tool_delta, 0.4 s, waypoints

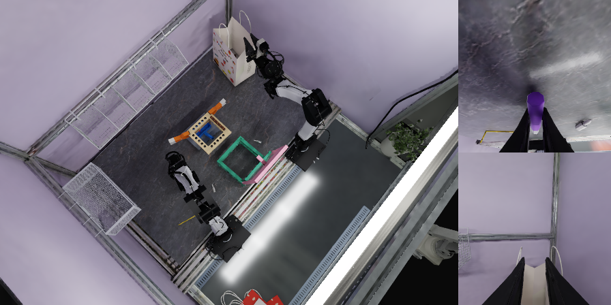R 90 1115 834, -52 -39 76, 83 -2 56, 30. L -186 1478 232, 8 98 -16, 88 1 48, 16. Camera 1498, 0 96 27, 100 0 0

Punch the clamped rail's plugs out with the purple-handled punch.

R500500501500500500501 L500500500500500500524
